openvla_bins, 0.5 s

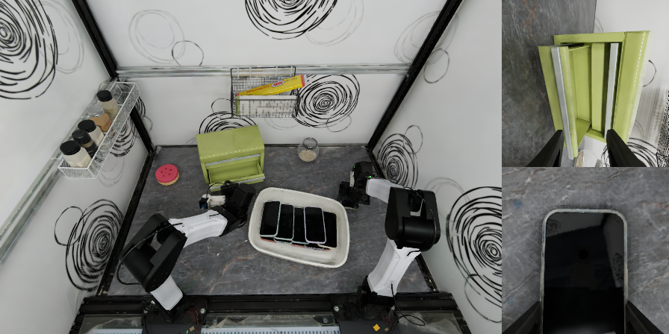R 431 131 1019, 12 28 95, 98 14 -16, 76. L -86 80 908, -24 -41 88, -8 -90 -44, 40. Camera 887, 0 -64 -77

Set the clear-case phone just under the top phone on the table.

128 135 137 129 129 127 153 128 128 128 128 128 128 108
